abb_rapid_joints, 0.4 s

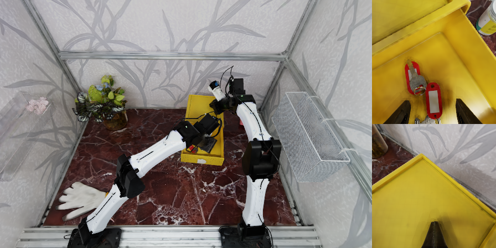R joints 4 122 118 -44 -28 -26, 555 -193 233, 57 50 -65, 65 -76 -3, 0. L joints -54 140 145 -63 -10 -15, 365 -155 180, 44 -33 -84, -59 -80 0, 61. Camera -108 -49 898, 63 -1 -78, 0 -100 1
T_ROB_R: MoveAbsJ [4.2,122.1,118.3,-44.4,-28.3,-25.6], vmax, fine, tool0;
T_ROB_R: g_MoveTo 0.0;
T_ROB_L: MoveAbsJ [-54.3,139.9,145.2,-63.4,-9.9,-15.5], vmax, fine, tool0;
T_ROB_L: g_MoveTo 61.2;

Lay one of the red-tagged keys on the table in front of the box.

T_ROB_R: MoveAbsJ [4.1,123.5,117.8,-44.5,-27.0,-25.4], vmax, fine, tool0;
T_ROB_L: MoveAbsJ [-54.3,136.6,136.1,-57.8,-10.0,-15.6], vmax, fine, tool0;
T_ROB_L: g_MoveTo 50.9;
